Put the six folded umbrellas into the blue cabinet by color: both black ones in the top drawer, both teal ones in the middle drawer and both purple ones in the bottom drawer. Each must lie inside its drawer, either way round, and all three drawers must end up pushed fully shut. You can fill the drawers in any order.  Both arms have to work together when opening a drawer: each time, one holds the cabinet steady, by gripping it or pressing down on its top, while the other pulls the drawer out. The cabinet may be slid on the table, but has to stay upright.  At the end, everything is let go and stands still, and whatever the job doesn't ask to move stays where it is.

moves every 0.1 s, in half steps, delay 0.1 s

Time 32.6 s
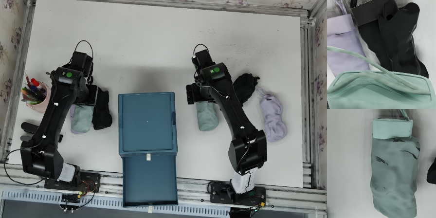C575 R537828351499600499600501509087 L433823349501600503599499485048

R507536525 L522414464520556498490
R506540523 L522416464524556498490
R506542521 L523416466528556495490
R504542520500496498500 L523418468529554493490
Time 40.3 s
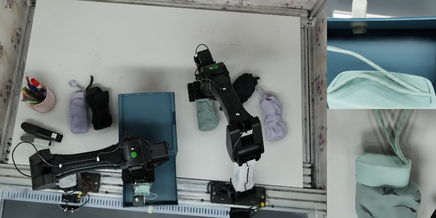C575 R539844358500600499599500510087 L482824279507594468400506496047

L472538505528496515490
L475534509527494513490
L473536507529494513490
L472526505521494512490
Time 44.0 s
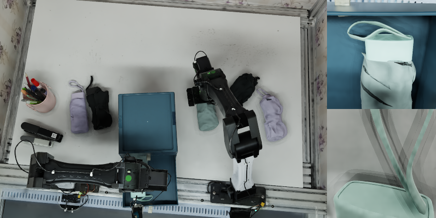C575 R540857358500600499599500511087 L480817278504600500400504494062

R504518496 L496432522492472485500
R504514496 L495432527492468481500
R504512496498498500460 L495432531490462479460
R504510496498498500460 L499432530490460477460
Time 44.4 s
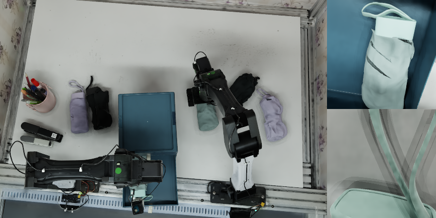C575 R539859358500600500599500511077 L479808283511599501403511480052

R504510496498498500460 L501440532488458479465
R504510496498498500460 L503446532488456481485
R504490496498498500460 L504454536486454483494
R503470494498498500460 L506458538488454483500
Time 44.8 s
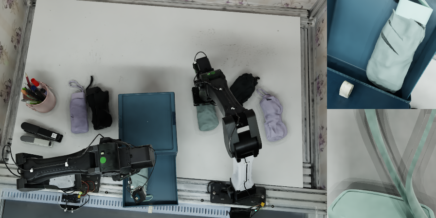C575 R540859358500600500599501512048 L477799290520598502411519459005

R503448494498498500460 L504464544488454485500
R503426492 L507466546488454485500
R503406492 L506474554490454485500
R501390494 L508482557491454487500
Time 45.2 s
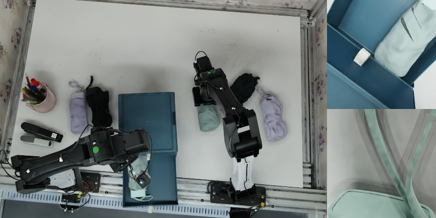C575 R540857357500600497599500513048 L476795298525597504425522437004

R501378490 L510488539480424486500
R503370488506502501490 L516488518468394485500
R498380478508490501490 L521490504460370484500
R495392468508478499490 L520490502456356482500
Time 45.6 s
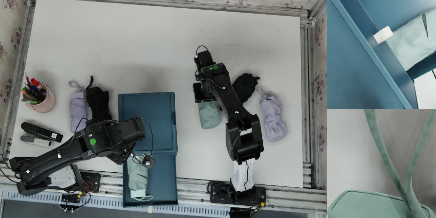C575 R540845357500600497599500513048 L475795304525597506455517412004

R490404461508466499490 L521490504454348483500
R488406463510462499490 L521490504454344483500
R482406466512458501490 L519492526464370486500
R485402467514456503490 L517494551474398487500
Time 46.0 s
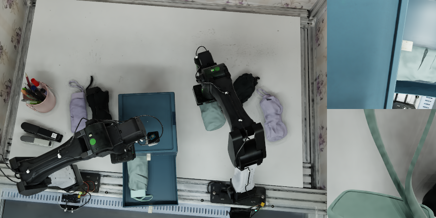C575 R539837353500600498596500527048 L474794304525597506525500403004

R485402467514456503490 L517490569485422489500
R486404465514456503490 L518488577491436491500
R484406465514456503490 L518484577495444490500
R486408463512456503490 L514486577495448492500
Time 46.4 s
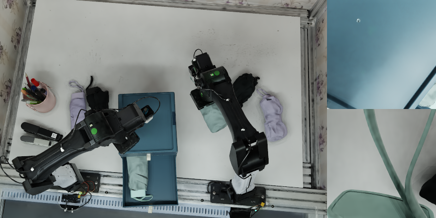C575 R537828349499600501589500546048 L474794313524597509563491422004

R486408463515456505490 L510490579497450492500
R486408461515458505490 L510494579497450494500
R486410461515458507490 L508502576500452496500
R486416465515462507490 L509504571502458496500
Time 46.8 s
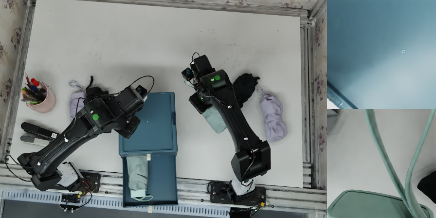C575 R535820346498600504577499563048 L474793323523596512580488442004

R489426469513468507490 L509504563502464496500
R489434471513474507490 L512504559506470495500
R489440473511478507490 L513504553506476495500
R489442475511482507490 L513506547508480495500
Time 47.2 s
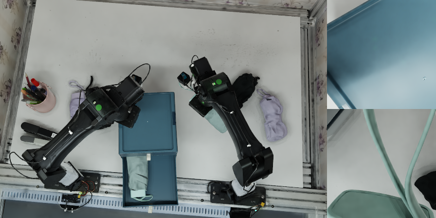C575 R534815343497600506567498574048 L473795330521597514589487457004

R490444479511486507490 L513508545506482497500
R490444479513488509490 L510510543506484497500
R490446479513488509490 L510514541504484500500
R492444479513488509490 L510514541504484500500
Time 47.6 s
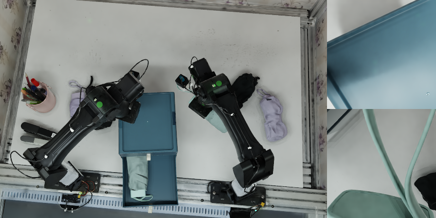C575 R533813342496600507562497578048 L473795333521596517592487463004

R492448481511490509490 L510514537504486500500
R492452483511492509490 L509512531504490500500
R492454485511494509490 L507510527504494500500
R493456487511496507490 L506510523
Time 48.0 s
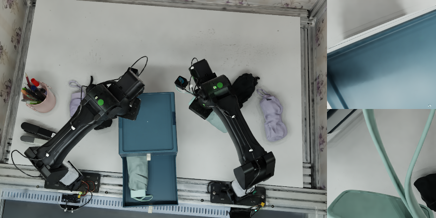C575 R533812341495600508559497581048 L474796335520596518594486468004

R493456487511498507490 L506510523
R493458487509498507490 L506508521
R495462488509498507490 L506508521
R499476492505500506490 L506508519
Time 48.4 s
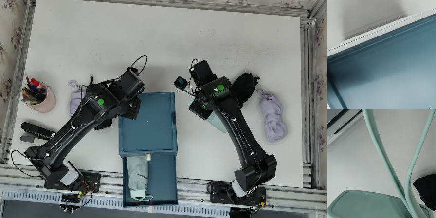C575 R532808340493599511558495581048 L474796336520596519594486469004

R500494496 L505506514
R498504500 L503504506
R498506504
R498506504
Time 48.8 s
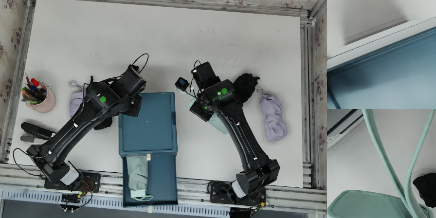C575 R532805339491599512558495581048 L474797338520596520594487469004

R498506504
R498506504
R498506504
R498506504
R498506502
R500506502
R500504502
hold
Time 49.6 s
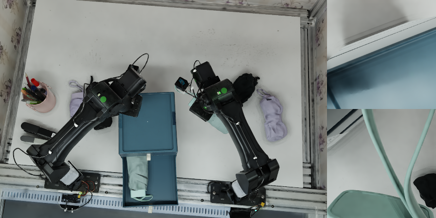C575 R532806339491599512558496581048 L474797338520596520594487469004

hold
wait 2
R492482483504484502490
R485466467508468503490
R477450454513456509490
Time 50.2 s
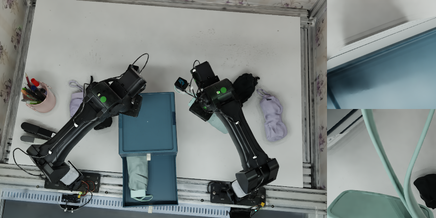C575 R532806338491599511556496583048 L474797338520596520594487469004

R476434446519450512490
R478424442524448516490
R478424442524446516490
R476432442524446516490
